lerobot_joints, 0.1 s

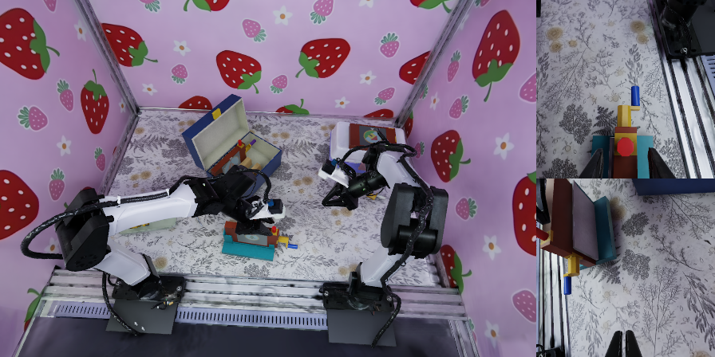R joints -5 94 65 -77 -45 -78, 242 -209 143, -11 72 -68, 89 -24 -40, 4. L joints -53 84 55 -25 29 32, 150 -38 149, -9 -71 -70, -99 11 3, 34. Camera -194 -42 911, 56 1 -83, 4 -100 1
{"right_j1.pos": -5.4, "right_j2.pos": 93.8, "right_j3.pos": 65.3, "right_j4.pos": -76.9, "right_j5.pos": -45.2, "right_j6.pos": -77.9, "right_grip.pos": 4, "left_j1.pos": -53.0, "left_j2.pos": 83.7, "left_j3.pos": 55.1, "left_j4.pos": -24.8, "left_j5.pos": 29.2, "left_j6.pos": 32.0, "left_grip.pos": 37}

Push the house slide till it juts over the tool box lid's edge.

{"right_j1.pos": -5.6, "right_j2.pos": 96.6, "right_j3.pos": 73.2, "right_j4.pos": -79.3, "right_j5.pos": -39.5, "right_j6.pos": -76.3, "right_grip.pos": 4, "left_j1.pos": -52.3, "left_j2.pos": 81.2, "left_j3.pos": 58.8, "left_j4.pos": -30.5, "left_j5.pos": 30.4, "left_j6.pos": 33.4, "left_grip.pos": 37}
